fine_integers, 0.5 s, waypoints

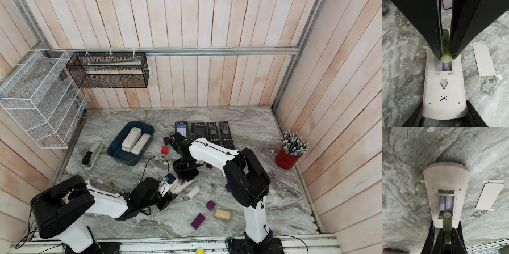R 263 -30 59, -11 22 -97, -77 -64 -6, 9. L 228 17 13, 48 -61 -63, -79 -61 0, 49. Camera -138 -68 891, 64 -1 -77, -2 -100 -1
26270,-3045,5861,-26914,12557,2903,944,22819,1711,1314,22789,-11189,10915,4857

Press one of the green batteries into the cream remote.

26459,-2803,5132,-27064,12738,2805,398,22823,1712,1316,22794,-11180,10914,4167
